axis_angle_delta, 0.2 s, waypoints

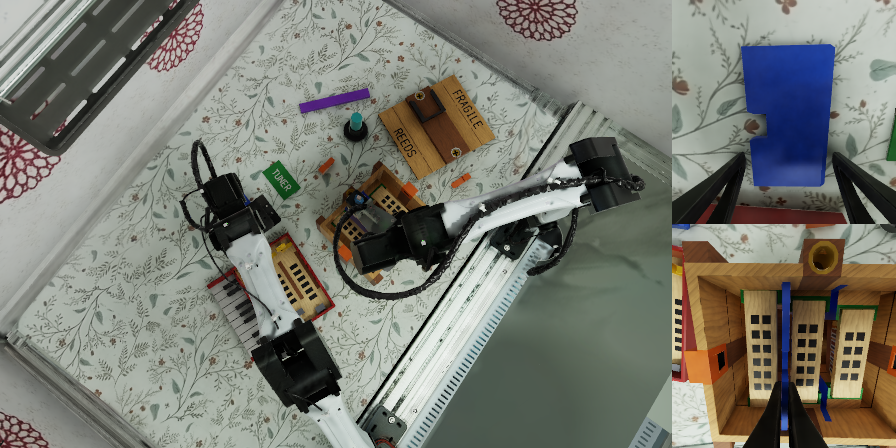R 228 -59 91, 26 -3 -97, -16 -99 -1, 6. L 483 75 15, 24 -8 -97, -29 -96 0, 89. Camera 219 106 985, 11 -15 -98, -81 -59 0

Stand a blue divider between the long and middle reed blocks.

right position: 0.2 0.0 -0.9; rotation: -0.91 -0.42 0.07 0.9; gripper: 0.0
left position: 0.0 0.0 0.1; rotation: -0.60 -0.02 0.80 0.7; gripper: 8.9
